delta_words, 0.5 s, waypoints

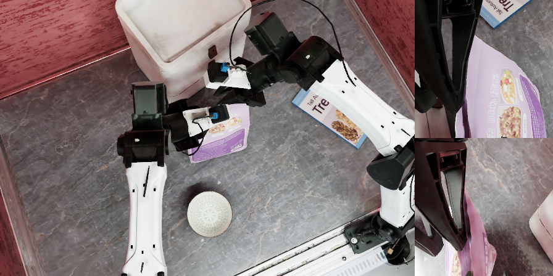R 40 779 294, -71 68 -19, -20 6 98, 21. L 7 791 249, 63 66 40, 30 28 -91, 22. Camera 1018, 1 97 25, 100 -1 0

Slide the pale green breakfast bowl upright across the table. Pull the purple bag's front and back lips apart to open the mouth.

R right 12 down 6 near 4 tipright 1 open 1 L left 1 down 1 near 2 tipaway 0 close 1
